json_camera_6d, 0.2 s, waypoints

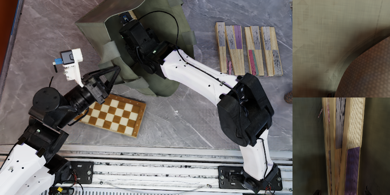R -21 -200 810, -14 -49 86, 85 -51 -15, 44. L -83 -70 620, 73 -64 24, 44 18 -88, 18. Camera 817, -1 -31 -95
{"right": {"position": [-0.021, -0.200, 0.810], "rotation": [-0.515, -0.706, -0.486, 0.845, -0.512, -0.152], "gripper": 0.044}, "left": {"position": [-0.083, -0.070, 0.620], "rotation": [-0.524, -0.743, -0.417, 0.444, 0.180, -0.878], "gripper": 0.018}}

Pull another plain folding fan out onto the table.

{"right": {"position": [-0.023, -0.202, 0.810], "rotation": [-0.505, -0.706, -0.497, 0.851, -0.504, -0.148], "gripper": 0.045}, "left": {"position": [-0.082, -0.070, 0.620], "rotation": [-0.516, -0.750, -0.414, 0.439, 0.184, -0.880], "gripper": 0.000}}
